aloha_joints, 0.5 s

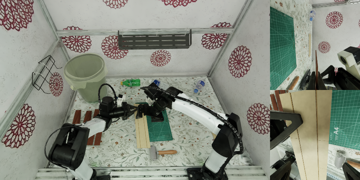R joints 41 102 93 -63 -20 47, 263 -2 189, 2 44 -90, -5 -90 -44, 93. L joints -19 97 44 32 53 -70, 337 41 176, 25 -94 -21, -1 -22 98, 2. Camera -104 68 878, 64 -3 -77, -7 -100 -2
[-0.337, 1.685, 0.762, 0.557, 0.928, -1.219, 0.02, 0.709, 1.778, 1.618, -1.104, -0.341, 0.827, 0.99]

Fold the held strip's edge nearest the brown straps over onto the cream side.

[-0.328, 1.757, 0.707, 0.826, 0.963, -1.355, 0.00, 0.601, 1.522, 1.069, -0.367, -0.625, 0.996, 1.00]
